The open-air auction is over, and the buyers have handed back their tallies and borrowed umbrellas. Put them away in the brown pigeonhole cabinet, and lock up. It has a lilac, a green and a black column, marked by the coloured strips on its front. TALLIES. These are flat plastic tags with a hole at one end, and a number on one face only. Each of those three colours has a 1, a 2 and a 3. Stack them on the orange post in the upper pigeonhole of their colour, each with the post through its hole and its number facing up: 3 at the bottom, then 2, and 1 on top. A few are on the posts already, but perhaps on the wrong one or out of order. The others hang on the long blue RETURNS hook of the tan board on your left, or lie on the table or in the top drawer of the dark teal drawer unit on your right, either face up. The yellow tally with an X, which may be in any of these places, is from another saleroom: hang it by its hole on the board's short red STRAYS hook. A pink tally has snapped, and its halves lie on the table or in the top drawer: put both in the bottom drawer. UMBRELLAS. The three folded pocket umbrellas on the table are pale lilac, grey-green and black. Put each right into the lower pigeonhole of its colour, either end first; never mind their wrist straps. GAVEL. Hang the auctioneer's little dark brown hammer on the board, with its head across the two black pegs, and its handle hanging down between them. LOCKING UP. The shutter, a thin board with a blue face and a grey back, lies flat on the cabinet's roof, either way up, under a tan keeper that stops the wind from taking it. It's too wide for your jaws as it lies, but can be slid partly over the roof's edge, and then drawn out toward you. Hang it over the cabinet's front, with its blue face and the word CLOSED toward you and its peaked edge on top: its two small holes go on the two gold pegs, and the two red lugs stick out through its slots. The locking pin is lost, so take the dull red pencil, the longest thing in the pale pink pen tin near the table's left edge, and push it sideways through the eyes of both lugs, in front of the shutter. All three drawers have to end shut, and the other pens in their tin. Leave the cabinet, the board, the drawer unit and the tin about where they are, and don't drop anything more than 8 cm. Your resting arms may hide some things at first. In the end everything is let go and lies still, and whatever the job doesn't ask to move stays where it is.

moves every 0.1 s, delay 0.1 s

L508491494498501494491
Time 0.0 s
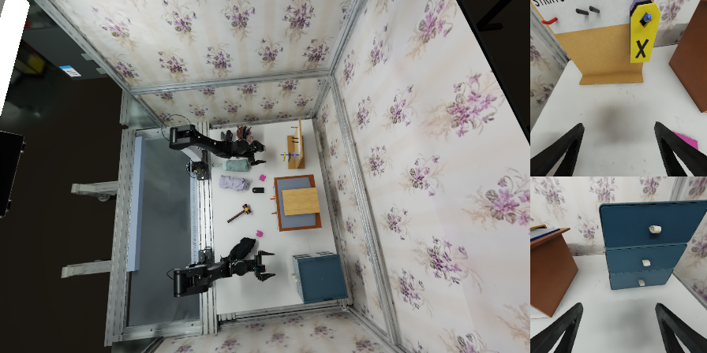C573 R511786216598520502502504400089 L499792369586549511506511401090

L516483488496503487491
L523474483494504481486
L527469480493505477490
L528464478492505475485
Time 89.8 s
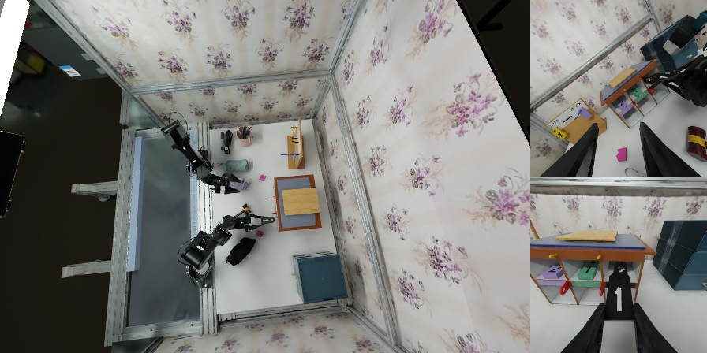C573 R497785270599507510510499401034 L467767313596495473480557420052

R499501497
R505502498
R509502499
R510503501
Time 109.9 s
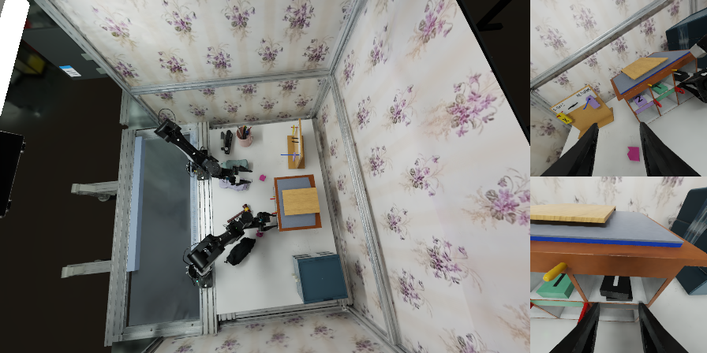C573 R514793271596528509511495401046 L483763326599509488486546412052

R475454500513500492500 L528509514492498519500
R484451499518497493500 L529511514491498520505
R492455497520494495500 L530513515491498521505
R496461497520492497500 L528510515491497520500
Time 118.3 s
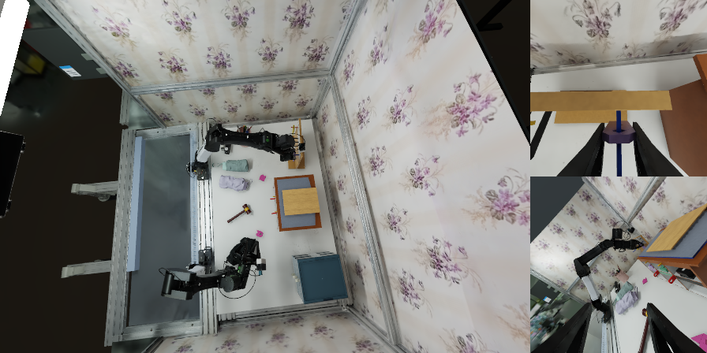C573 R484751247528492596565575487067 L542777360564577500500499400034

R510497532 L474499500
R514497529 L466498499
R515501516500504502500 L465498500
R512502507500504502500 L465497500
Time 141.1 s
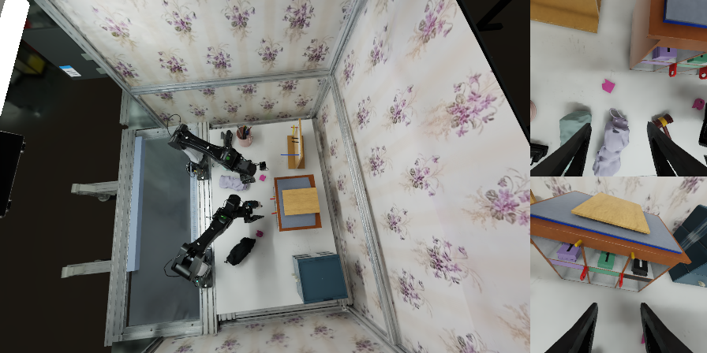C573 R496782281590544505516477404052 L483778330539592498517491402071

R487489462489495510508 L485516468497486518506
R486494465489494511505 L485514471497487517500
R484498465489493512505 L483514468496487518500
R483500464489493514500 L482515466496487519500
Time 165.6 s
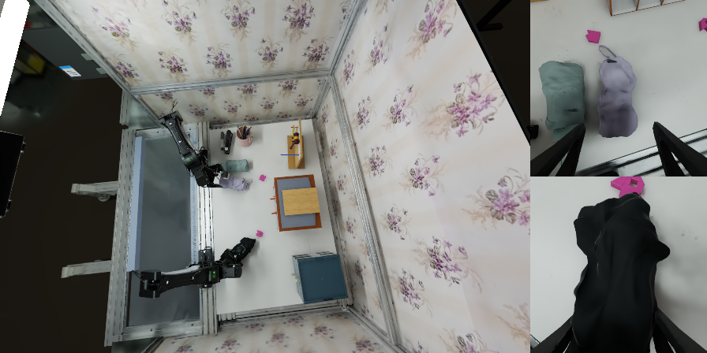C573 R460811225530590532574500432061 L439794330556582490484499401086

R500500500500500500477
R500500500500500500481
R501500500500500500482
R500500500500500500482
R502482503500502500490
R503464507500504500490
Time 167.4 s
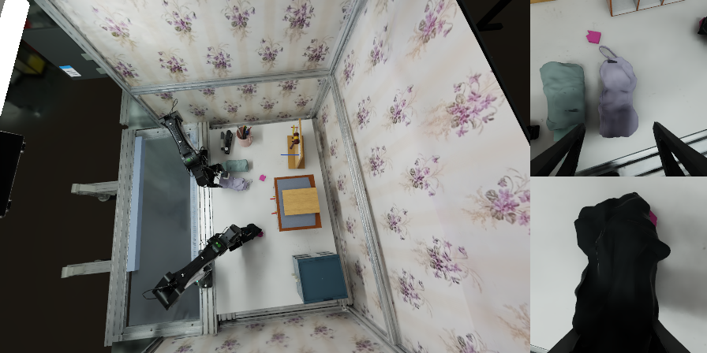C573 R464807252532594511538498408049 L439794330556582490484499401086

R533484538506524489490
R531484532505523489490
R529486531504522490490
R525487525504518491490
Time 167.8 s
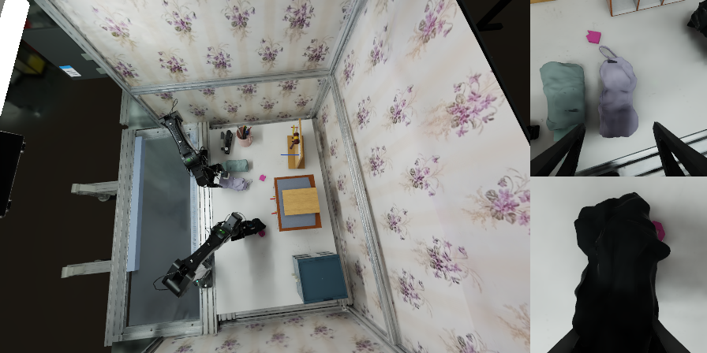C573 R468807263536593507522499402049 L439794330556582490484499401086

R525490515503514491490
R525493508501511492490
R525495506501508492490
R526494507501506492490
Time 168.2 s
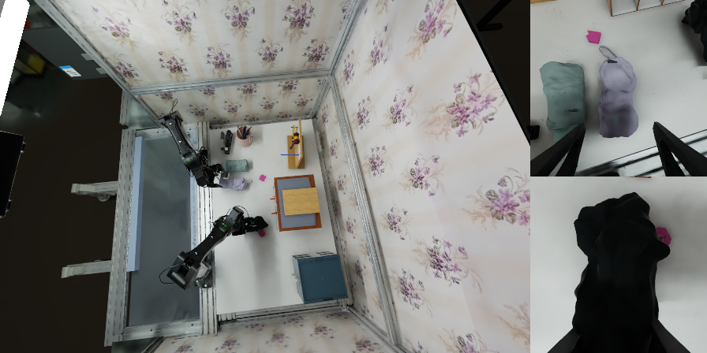C573 R470808266536593504513499401049 L439794330556582490484499401086

R526493508502505491490
R527493508502505492490
R526495508502505492490
R524495507502504493490
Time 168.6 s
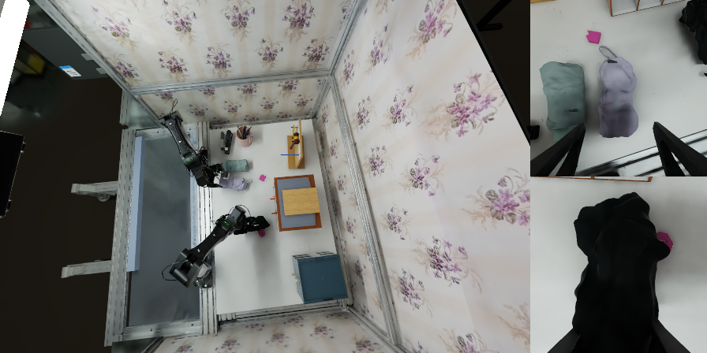C573 R473809267538592504511500401049 L439794330556582490484499401086

R520494505501504493490
R517494504501503494490
R516493504501503494490
R516493504501503494490
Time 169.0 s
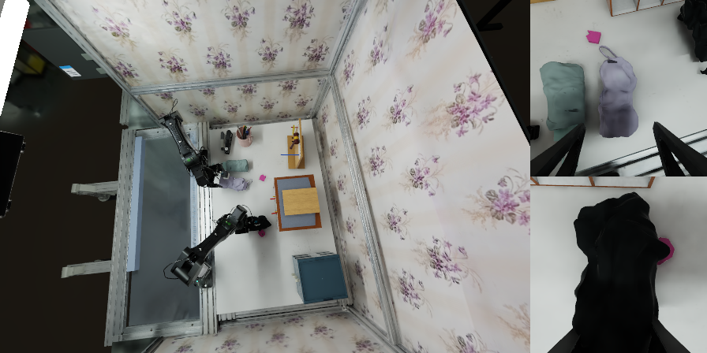C573 R475809268539592504510500401049 L439794330556582490484499401086

R516493504501503494490
R514493503501502495490
R511493503501502495490
R508494503501501496490
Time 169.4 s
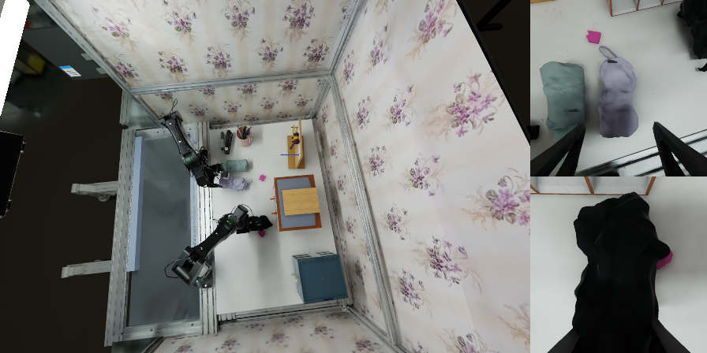C573 R477809268541591503509500400049 L439794330556582490484499401086

R505495503501500497490
R503497502
hold
hold
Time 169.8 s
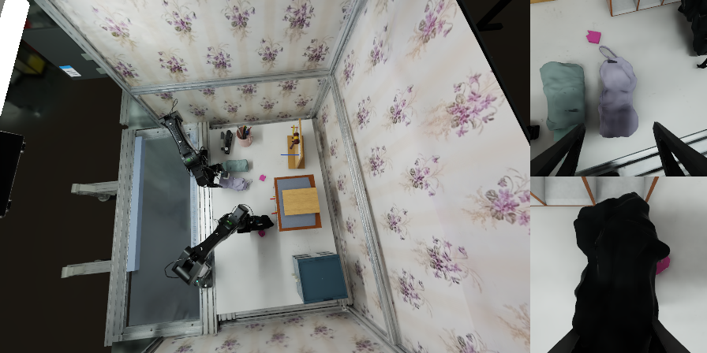C573 R479808268543590504508500400049 L439794330556582490484499401086

hold
R506500500
R512500501
R520501502
R524502503
R524503504
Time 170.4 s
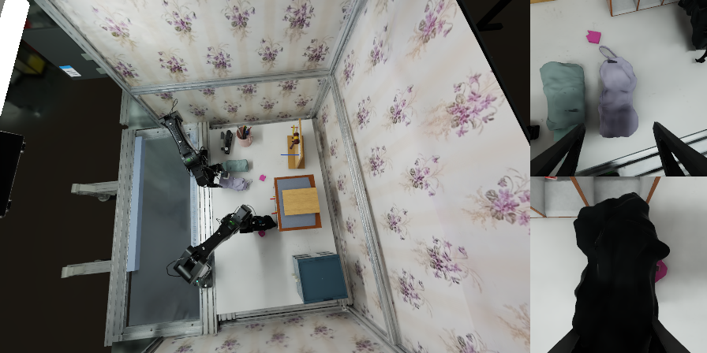C573 R485807268545589503506500400049 L439794330556582490484499401086

R521502505
R517502506500497502490
R511502506501497502490
R508504505501497502490
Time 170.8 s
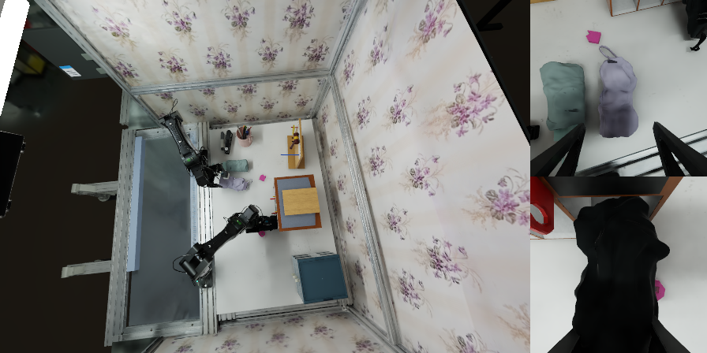C573 R492807268546589502505499400049 L439794330556582490484499401086

R505505504501497503490
R506505504501497503490
R506505505501497503490
R506504505501497502490
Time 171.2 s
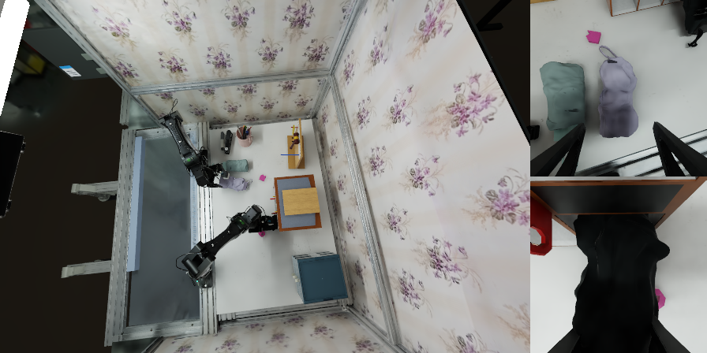C573 R495808268546589501505499400049 L439794330556582490484499401086

R504505505502497502490
R501504505502497503490
R500504505502498503490
R499503506502498502490
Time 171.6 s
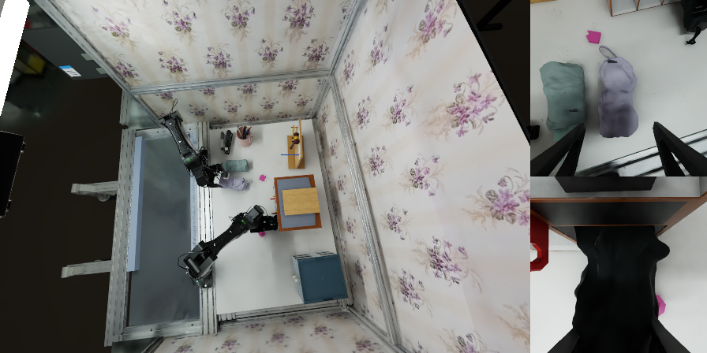C573 R497808269546589501506498400049 L439794330556582490484499401086

R497503505502498502490
R496504504501498503490
R496504504501498503490
R497503503501498502490
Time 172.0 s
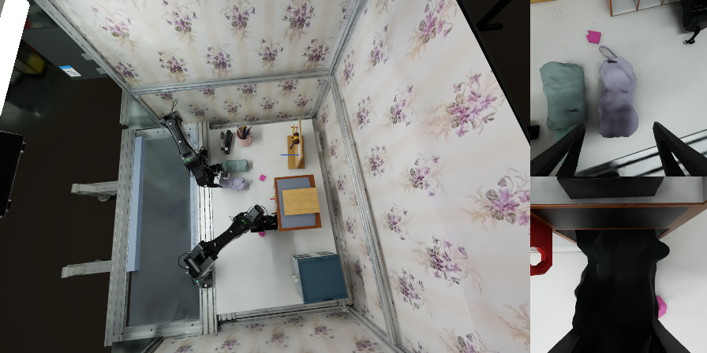C573 R497808269545589502506499400049 L439794330556582490484499401086

R497502502
R498501502
hold
R499500500500500500514
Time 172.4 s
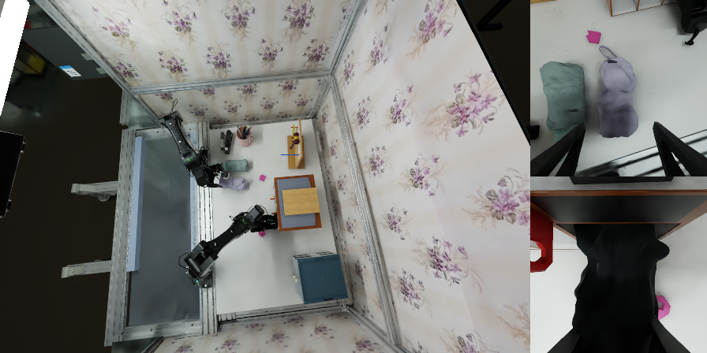C573 R497809270544590503507500400049 L439794330556582490484499401086

hold
R500500499500500500496
R499501498499500501489
R498501498499500501494
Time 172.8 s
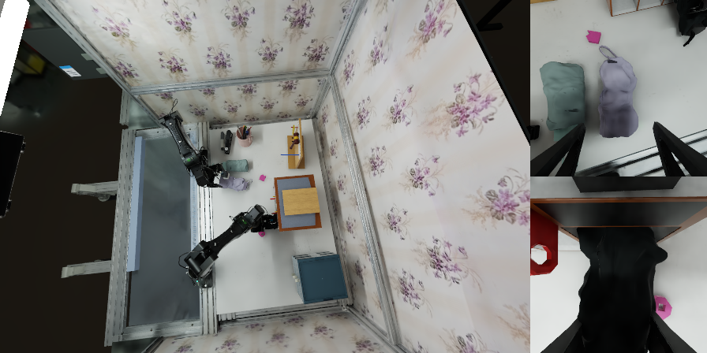C573 R497808270545589504508501400052 L439794330556582490484499401086

R498501498
R498501498
R498501498
R498501498499500501518
R498501498499500501518
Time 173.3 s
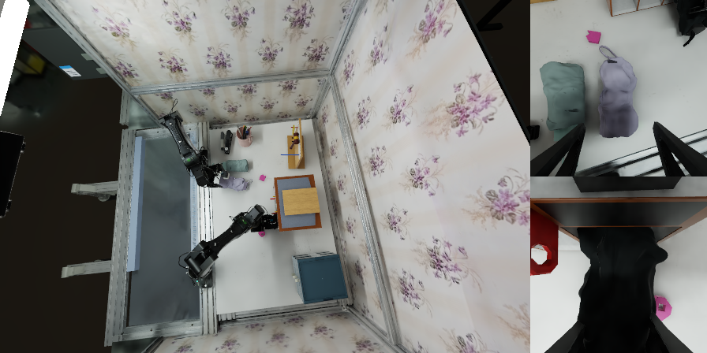C573 R497808270544589504508501400059 L439794330556582490484499401086

R498501498499500501511
R498501499
hold
hold
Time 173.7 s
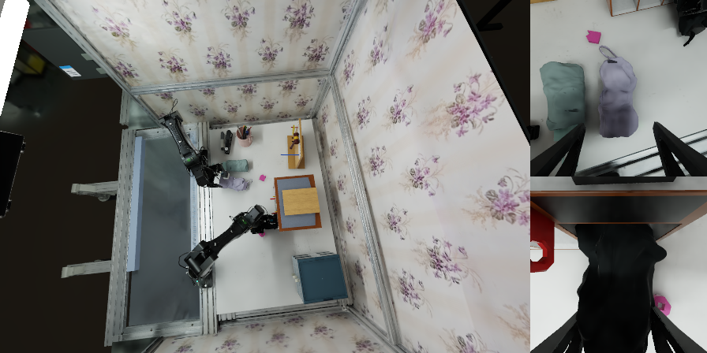C573 R496809270544590503508500400069 L439794330556582490484499401086

R492498499501500492500
R485495499502500483500
R478492497503501476500
R480486500505502471500
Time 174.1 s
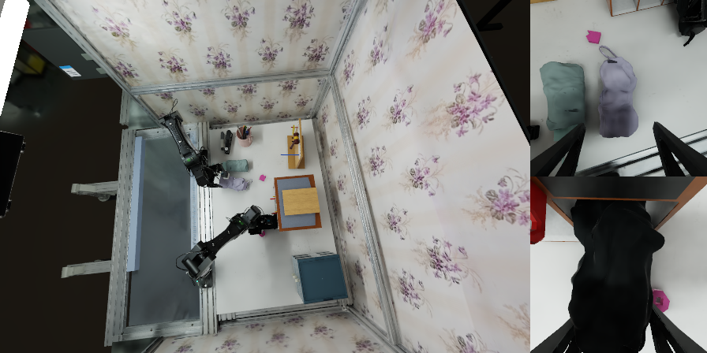C573 R492810268549587503510498401069 L439794330556582490484499401086

R487481502507504467500
R490479501508505466500
R490478500509505466500
R489477499510505466500
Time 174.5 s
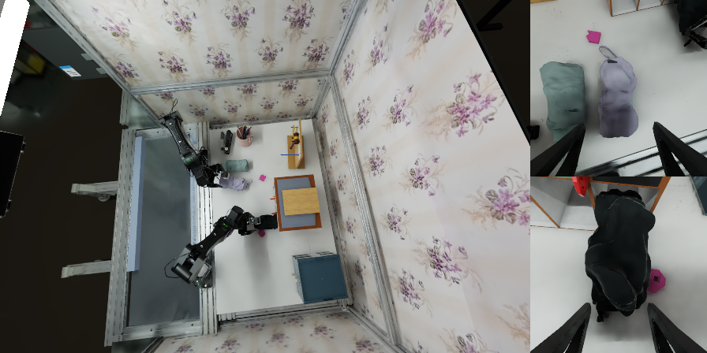C573 R482809268572569505513494401069 L439794330556582490484499401086

R488475499510506466500
R487475498511506466500
R495481498511506474483
R502492495509507483483
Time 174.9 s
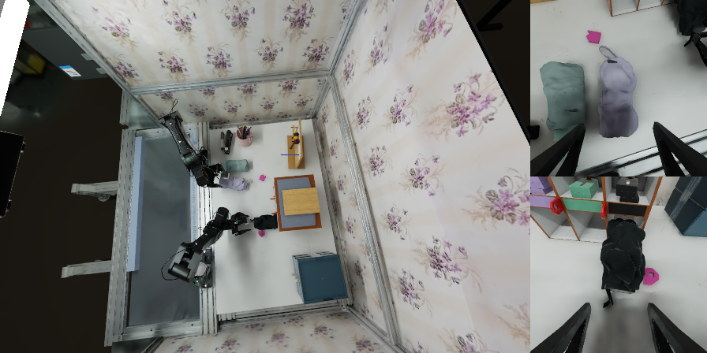C573 R475805269588546510513495401062 L439794330556582490484499401086

R507499496507506490473
R507504496505504493482
R507508494503503495473
R508510493502503497481
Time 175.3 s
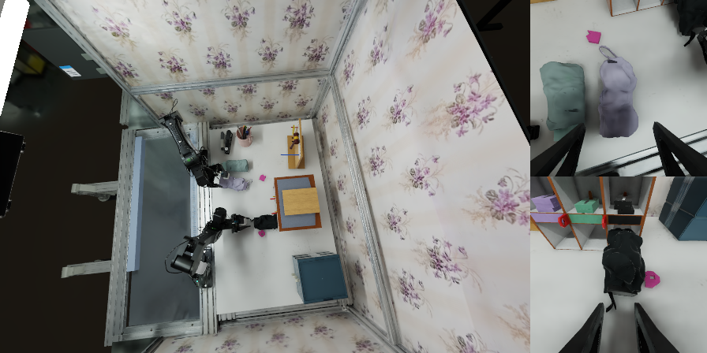C573 R477807270591540509510499401028 L439794330556582490484499401086

R519507495502503497488
R529504497502502498500
R539502501503501498500
R543498508504498498500
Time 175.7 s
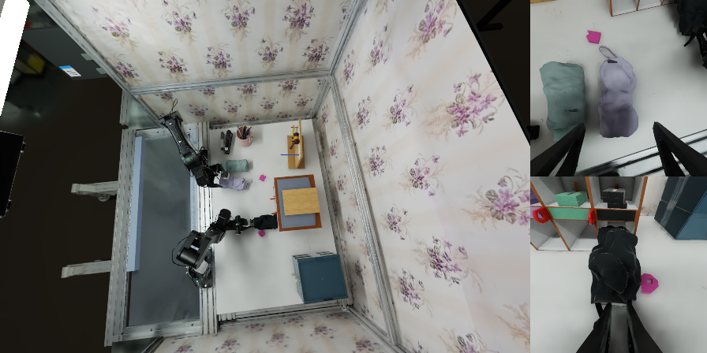C573 R483810267592539504506497400016 L439794330556582490484499401086

R531496510504497498500
R531496511503496498500
R534497511503496498500
R529499509503497498500
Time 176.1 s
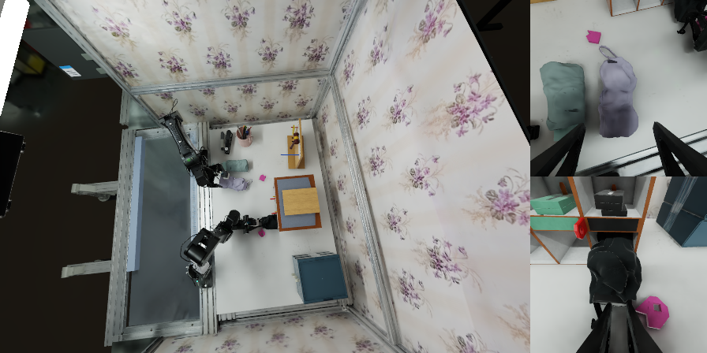C573 R495810268592539504505498400016 L439794330556582490484499401086

R532498507503497498500
R529499507503496499500
R527500508502496499500
R524500506502497499500
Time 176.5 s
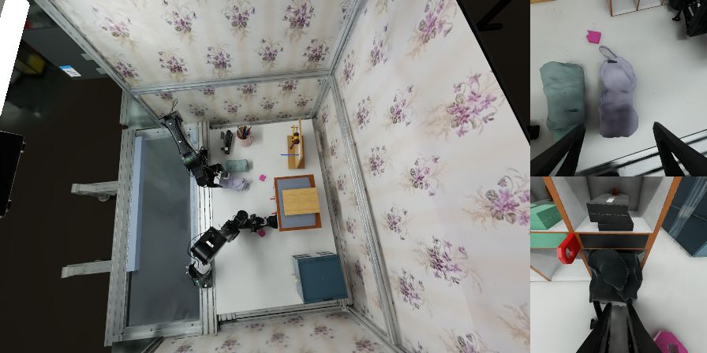C573 R507809269592538504505498400016 L439794330556582490484499401086

R519501507502497499500
R518501506502497499500
R515501505503498499500
R512500504502498499500
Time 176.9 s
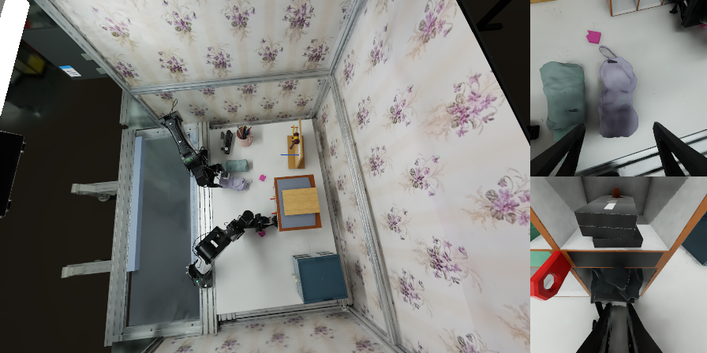C573 R512810270592538505506498400016 L439794330556582490484499401086

R510500504502498499500
R510501503
R511501503
R511502502
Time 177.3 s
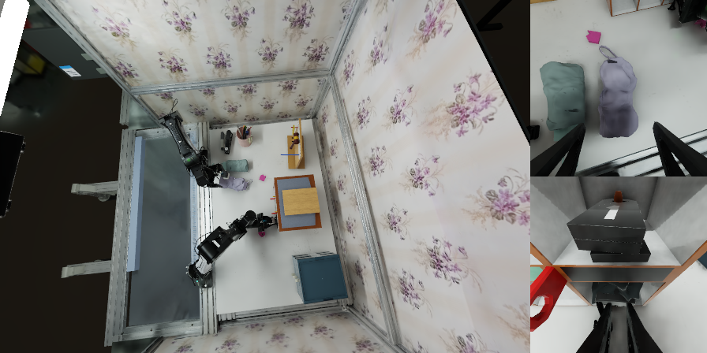C573 R515809271592538506507499400016 L439794330556582490484499401086

R508502502
R505502501
R502503501
R501503501
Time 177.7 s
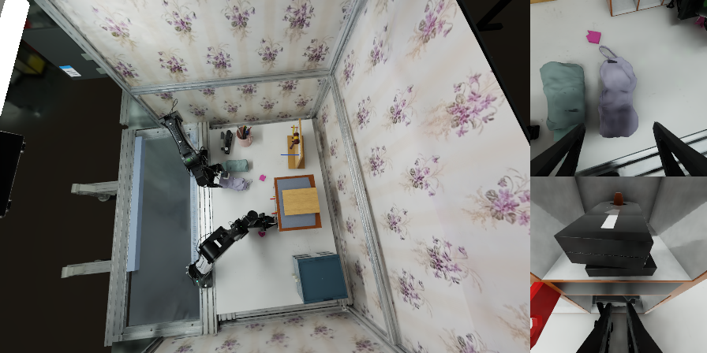C573 R517809271592538506507499400016 L439794330556582490484499401086

R501502501
R501502501
R501502501
hold
R501498501
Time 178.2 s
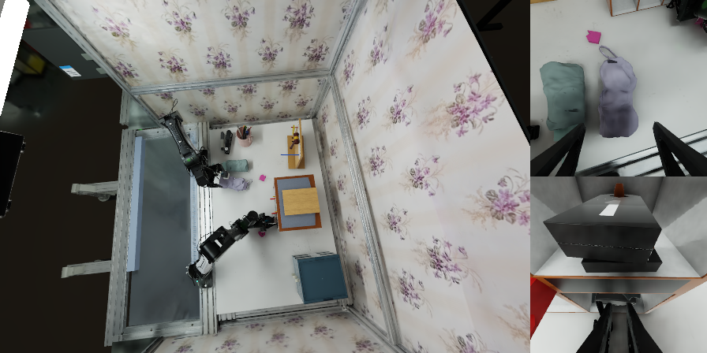C573 R517811271592538507508499400016 L439794330556582490484499401086

R501497501
R501498500
hold
hold
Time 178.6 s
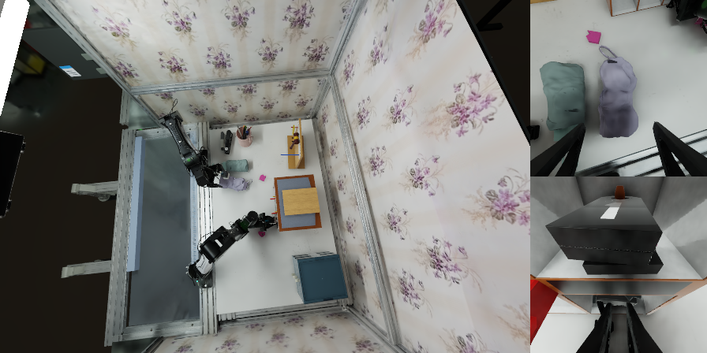C573 R517810271592538508508500400016 L439794330556582490484499401087

hold
hold
hold
R486496498 L501489502502502508500
R473492497 L503478503503503515500
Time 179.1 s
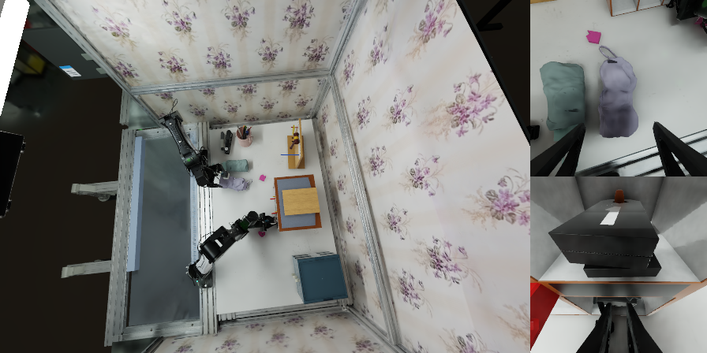C573 R517810271592537508508500400016 L439793331556582490485499401087

R475484483500500501500 L504489501503505515500
R485471474501501501500 L498514499504508514500
R496471474 L491530500505509511500
R502475470500501502504 L491524499503507508500
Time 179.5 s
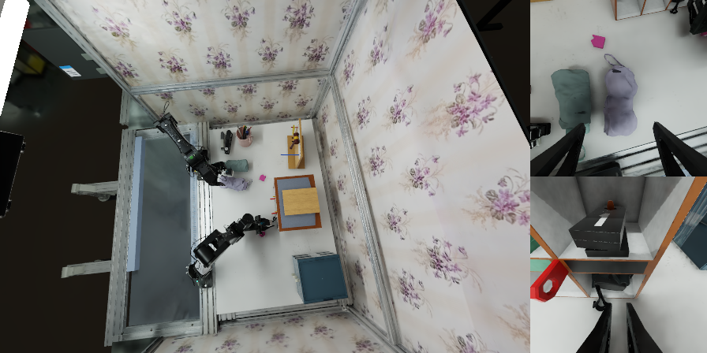C573 R512803265593536507507502400016 L442790331547588492485499401087

R500483469498498505500 L495514498501505505500
R500484464497497506500 L496509498500503503500
R501481464497497506500 L496509499501503503500
R501481466497496506500 L496509499501502503500
